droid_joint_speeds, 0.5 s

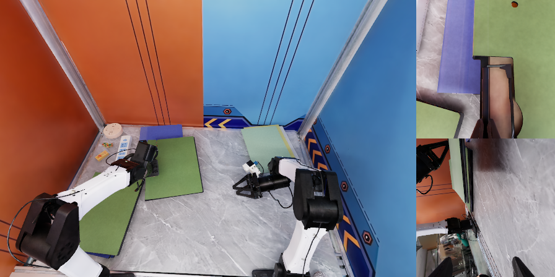R joints -5 113 67 -67 -68 -23, 297 -176 105, -5 94 -35, 1 -35 -94, 55. L joints -21 98 66 -26 -17 -24, 408 202 103, 58 10 -81, 15 -99 -2, 6. Camera -56 -40 835, 65 -2 -76, -2 -100 1

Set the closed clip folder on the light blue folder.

[0.00, 0.00, 0.00, 0.00, 0.00, 0.00, 0.41, 0.23, 0.27, 0.32, -0.01, 0.13, 0.20, 1.00]
